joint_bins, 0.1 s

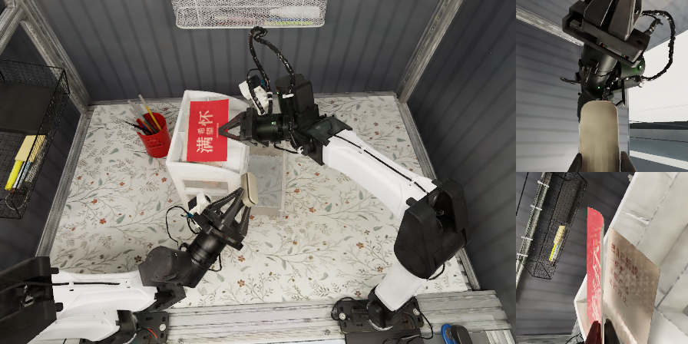R joints 31 98 84 -10 -41 45, 362 47 297, 23 92 -32, 38 -39 -84, 1. L joints -69 74 18 79 -24 -106, 191 10 296, 69 -63 35, 7 54 84, 27. Camera -94 -2 851, 53 -3 -85, -5 -100 0

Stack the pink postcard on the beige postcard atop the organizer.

129 129 123 134 129 128 0 128 128 128 128 128 128 0
